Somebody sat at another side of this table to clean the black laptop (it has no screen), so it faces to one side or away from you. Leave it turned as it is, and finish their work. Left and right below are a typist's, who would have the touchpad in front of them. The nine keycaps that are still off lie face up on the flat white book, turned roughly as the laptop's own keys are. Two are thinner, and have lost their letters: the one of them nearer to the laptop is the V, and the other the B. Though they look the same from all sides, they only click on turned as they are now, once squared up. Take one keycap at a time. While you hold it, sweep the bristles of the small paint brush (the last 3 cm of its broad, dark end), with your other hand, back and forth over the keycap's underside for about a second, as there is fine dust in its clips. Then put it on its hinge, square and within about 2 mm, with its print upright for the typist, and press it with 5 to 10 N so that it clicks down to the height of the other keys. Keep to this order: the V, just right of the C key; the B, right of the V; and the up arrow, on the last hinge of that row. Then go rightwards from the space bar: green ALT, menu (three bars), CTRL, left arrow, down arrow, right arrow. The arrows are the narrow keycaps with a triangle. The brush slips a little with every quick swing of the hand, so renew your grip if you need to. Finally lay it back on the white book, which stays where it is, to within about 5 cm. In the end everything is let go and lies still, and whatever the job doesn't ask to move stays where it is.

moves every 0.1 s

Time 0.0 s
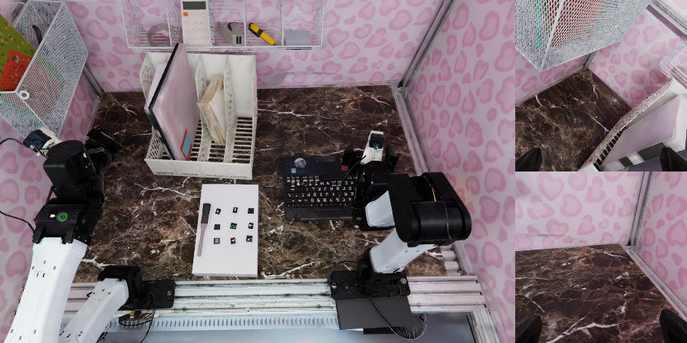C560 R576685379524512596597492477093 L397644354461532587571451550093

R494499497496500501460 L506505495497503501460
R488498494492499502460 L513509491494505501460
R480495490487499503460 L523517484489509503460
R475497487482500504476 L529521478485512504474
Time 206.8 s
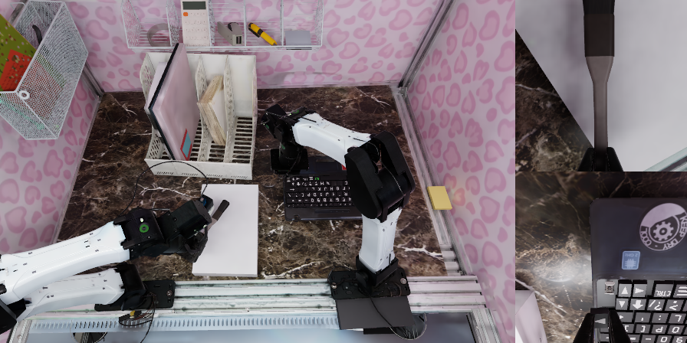C560 R516703364498600503600502502012 L455698310518595525587496450009

R507517501499502494500 L495511499501480505491
R506516500498502495500 L495509501501478504491
R506514498498501496500 L496508502502476504491
R506514496497501496500 L497506502502478504491
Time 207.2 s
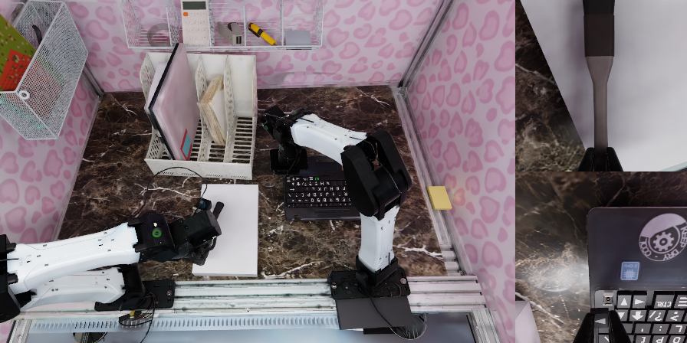C560 R516705365499600504600501502012 L456701309511596526594498467009

R506515495497501496500 L499504502503478503491
R507516494497501496500 L498502503503477503491
R507515494497502496500 L497503502503480504491
R508515492496502496500 L494503503503483504491
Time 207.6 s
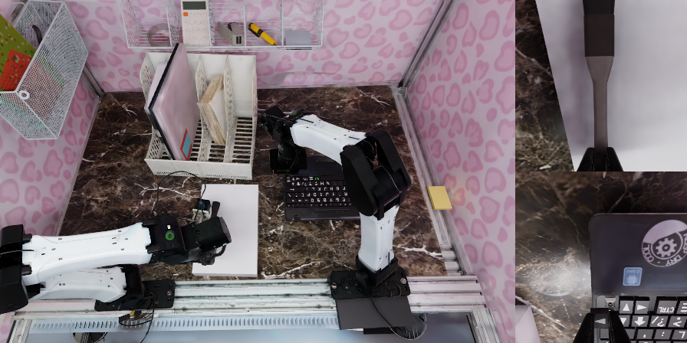C560 R516705366499600505600501502012 L459702308508596528599497485009

R508514492496501496500 L491502503503489505491
R509514491495501495500 L490502504503493505491
R509514491495501495500 L490501504503496506491
R508513491495501495500 L490502504503498506491
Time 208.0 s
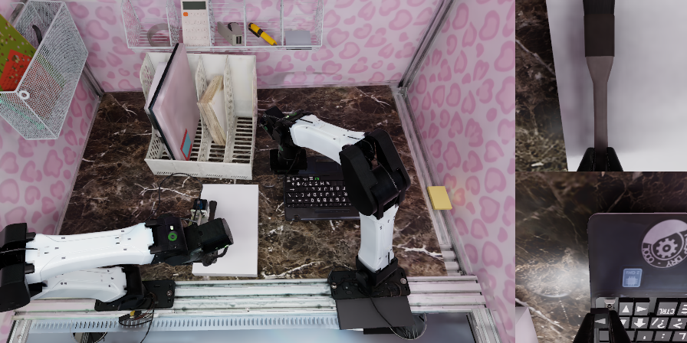C560 R516707366500600504600500502012 L459702308507595529600495493009

R507511492496501496500 L490502503503499506491
R506507494497501497500 L490502502502500506491
R504502496 L492501501501500505491
R502501498 L494501501501500503491
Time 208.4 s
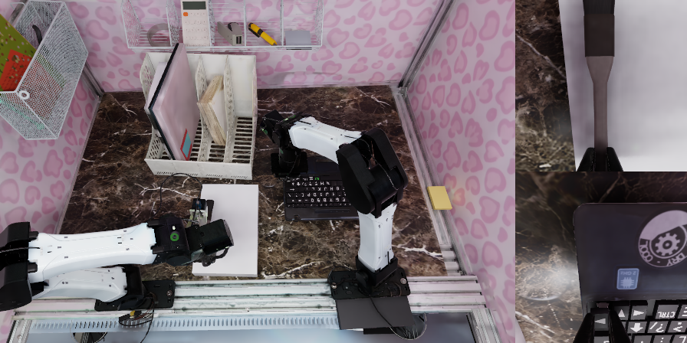C560 R517709364502600502600498501012 L457702309502595531600500493009

R501500498 L497501500
hold
hold
hold
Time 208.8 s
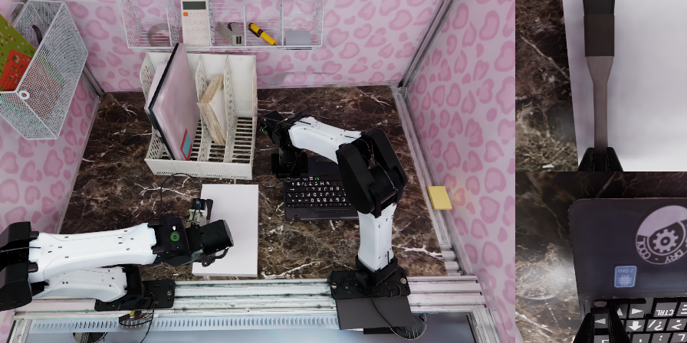C560 R518709364503600501600497501012 L457702309501595532600501493010

hold
hold
R499500501501500501514
R499500501501500501509
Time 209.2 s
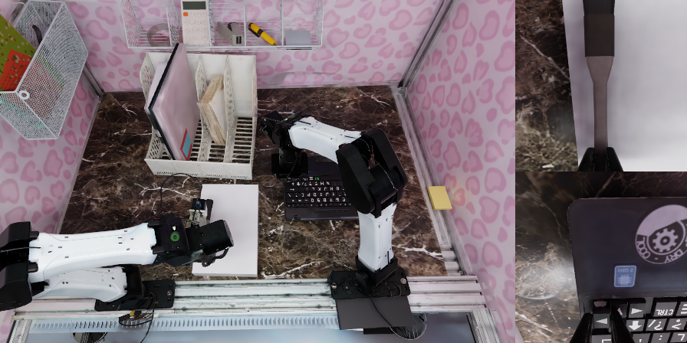C560 R518709364503600501600497501019 L457702309501595532600501493010

R499500501501500501505
hold
hold
hold
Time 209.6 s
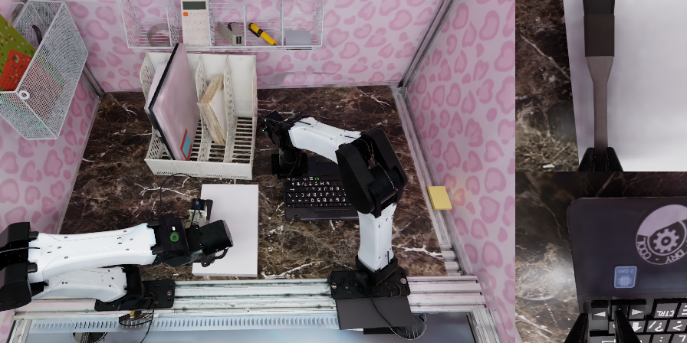C560 R518709364503600501600497501021 L456702309501595532600501493010

hold
R499489501
R498481502
R498479502500500500478
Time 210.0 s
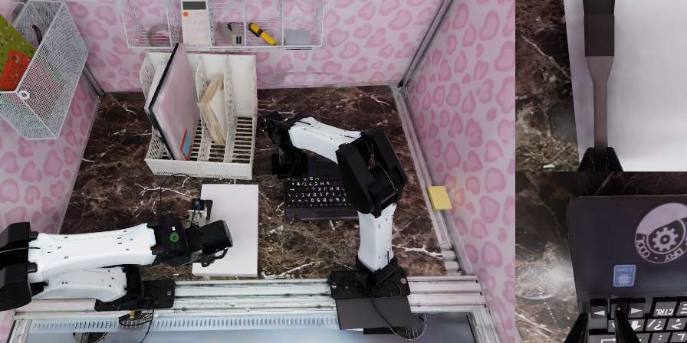C560 R518708364503600501600497501014 L456702309501595532600501493009

R497479503501500501478
R499485502501500501493
R500489500
R499497500
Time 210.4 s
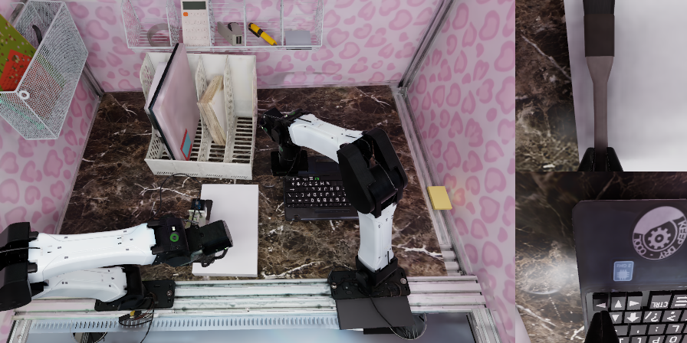C560 R518707364503600501600497501000 L456702309501595532600501493009

R499505501
R499509501
R499512501
R498510502
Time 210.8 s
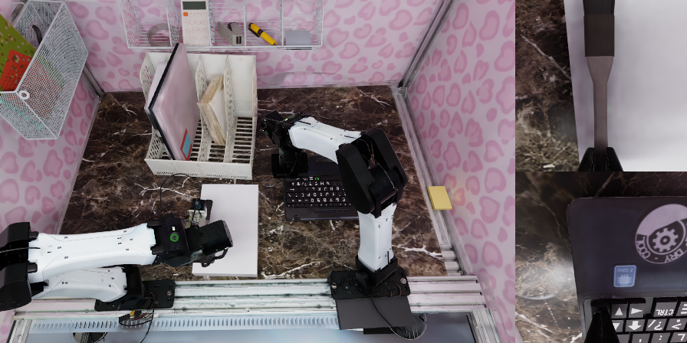C560 R518709364503600501600497501000 L456702309501595532600501493009

R498510503
R498517502
R499523501
R499528500
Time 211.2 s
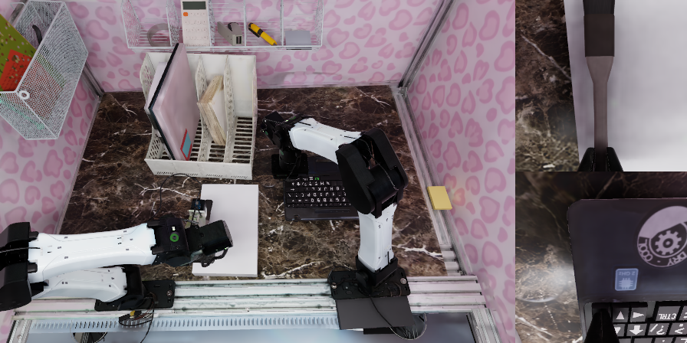C560 R518710364502600502600498501000 L456702309501595532600501493009

R499527500
R499527500
R499515500
R499504500
R499504500
R500504500
R499505501
R498505502
R498505502
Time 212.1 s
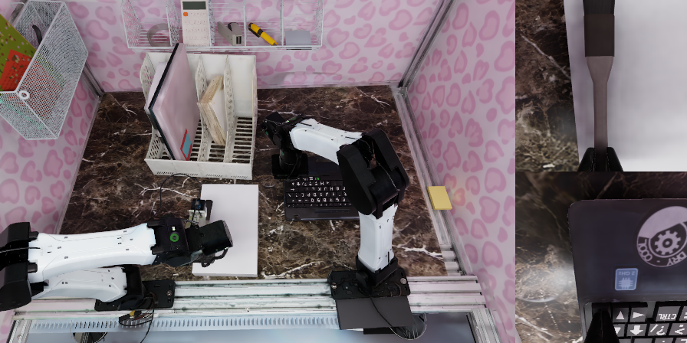C560 R518710364502600503600498501000 L456702309501595531600501493009

R498505502
R499504501
R499504500
R499504500
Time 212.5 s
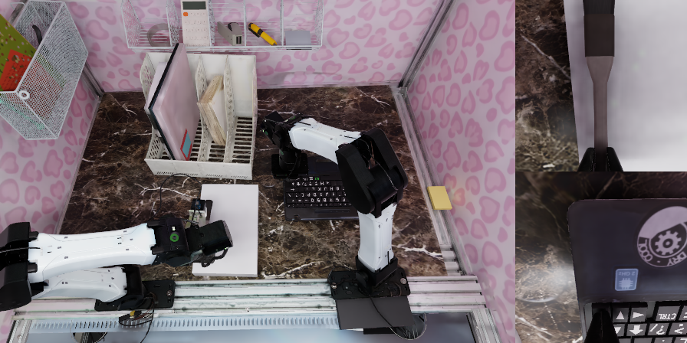C560 R518710364503600502600497501000 L456702309501595531600501493009

R499504500
R500504500
R500504500
R499504500
R499489500 L500504500
R499474500 L500509500
R499465501 L500512500
R504455494500500501540 L502511501
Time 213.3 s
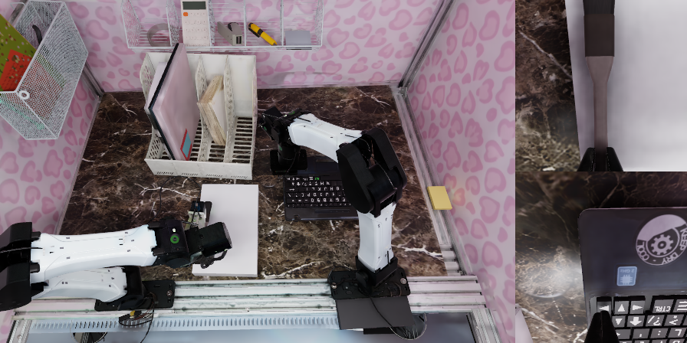C560 R517706365503600502600497501007 L456704308501595531600501493009

R511452483500500500540 L503509501
R513457479499500500540 L503507501
R516456473501500501531 L502507501
R520460468501500501524 L501507501
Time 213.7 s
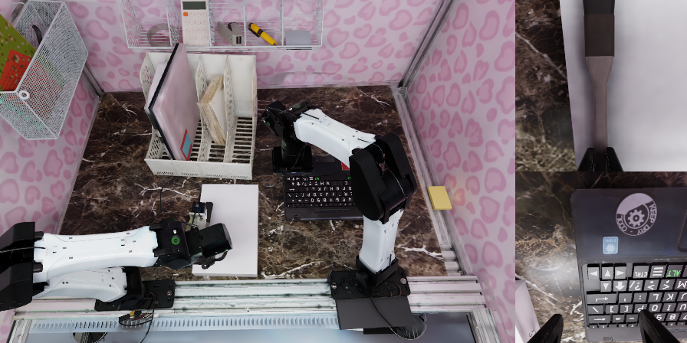C560 R520697361503600501600497501065 L456706309502595532600500493009

R519467469500500501509 L501506501
R522470465 L500506500
R523473463 L500507500
R521477465 L500507500
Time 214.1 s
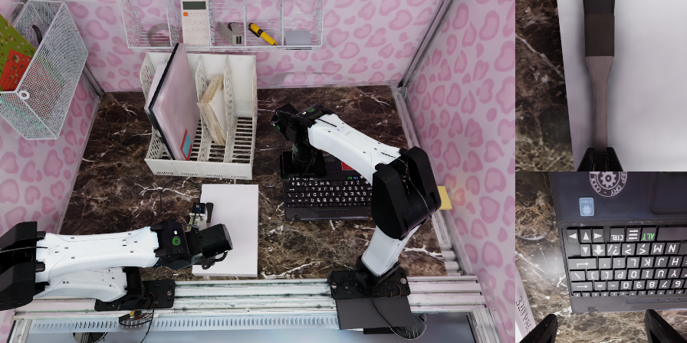C560 R526690352503600501600497501069 L456707309502595532600500493009

R521476466 L500507500
R520478467 L501507501
R519482468 L500506501499500502517
R516483472 L500505500499500502517
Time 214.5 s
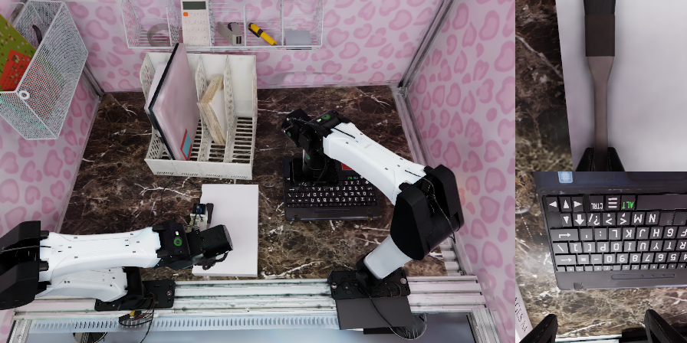C560 R531686344503600501600497500069 L455708309500595532600502493018

R510487481 L500504500499500501514
R507491487 L506504501
R504492490 L507489500
R504493491 L507474500
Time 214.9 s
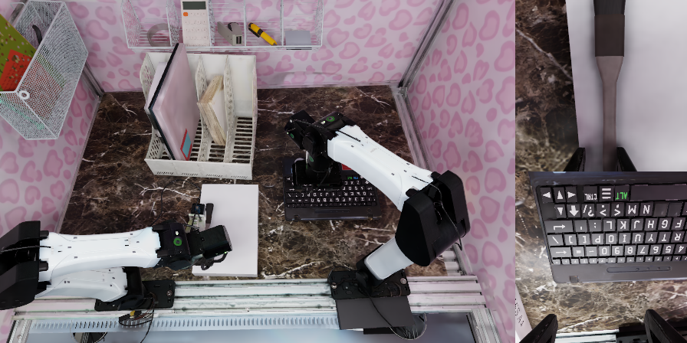C560 R532685343503600501600497500069 L455708309499595532600503493025

R504492491 L507465500
R504492491 L497463496500500499540
R503493493 L484472491499500502540
R501495495 L477479488498500504525
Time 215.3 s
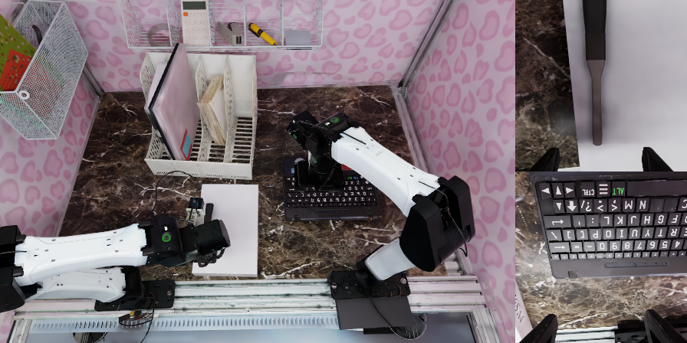C560 R533683341502600502600498500069 L456697308505595532600498492066

R500499497 L478482490499499504505
L483483492499499504500
L488488494499500503500
L490490496
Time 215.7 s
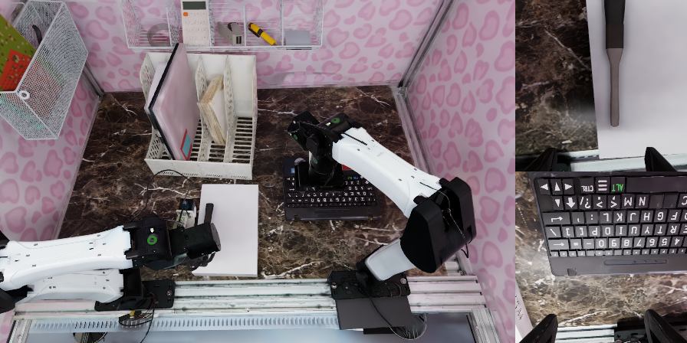C560 R533683340502600501600498500069 L452694305503595531600499492069

L491492496
L491491495
L491491495
L491492496
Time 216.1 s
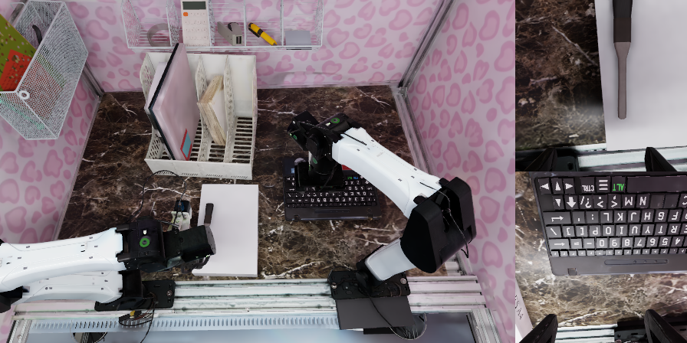C560 R533683340502600501600498500069 L449692304503595531600500492069

L492492497
L494494498
L496495499
L498495500
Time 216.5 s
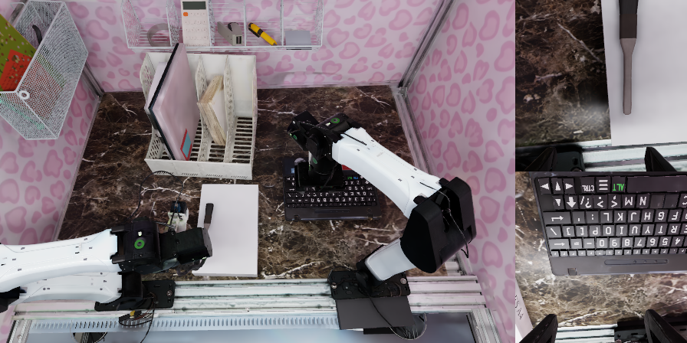C560 R533683340502600501600498500069 L448692303502595531600500492069

L499495501
L499495501
L500496501
L500497501
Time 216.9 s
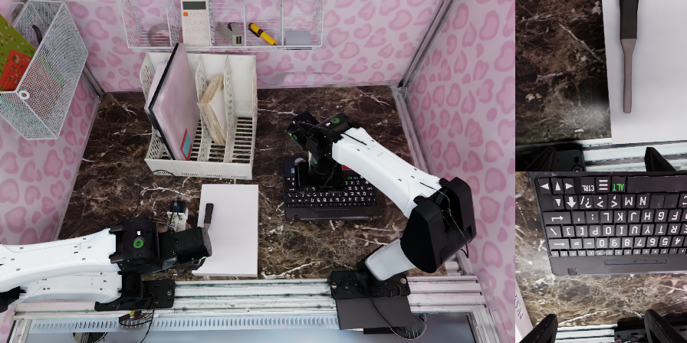C560 R533683340502600501600498500069 L448691303502595531600500492069

hold
hold
hold
hold
hold
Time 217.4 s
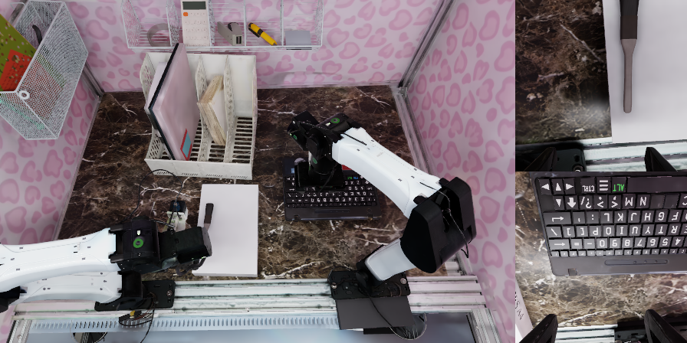C560 R533683340502600501600498500069 L447690303502595531600501492069

hold
hold
hold
hold
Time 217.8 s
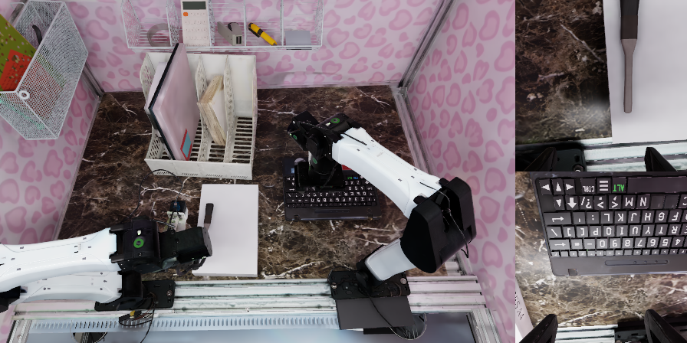C560 R533683340502600501600498500069 L447690303501595531600501492069

hold
hold
hold
hold
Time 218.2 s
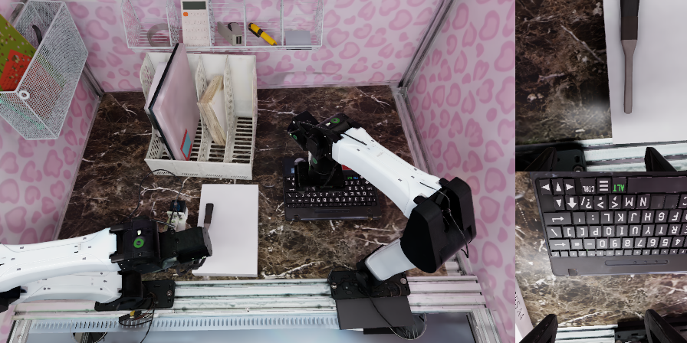C560 R533683340502600501600498500069 L447690303501595531600501492069

hold
hold
hold
hold
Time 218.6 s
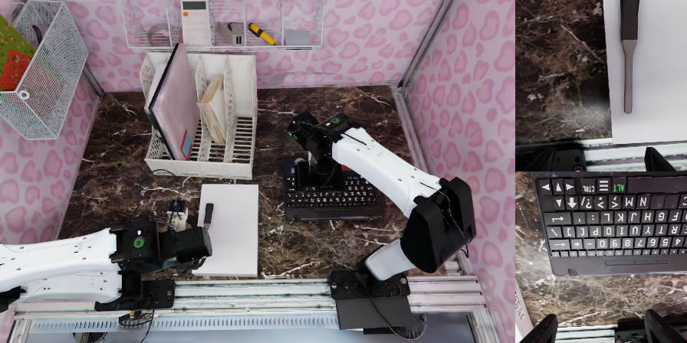C560 R533683340502600501600498500069 L447690303501595531600501492069

done
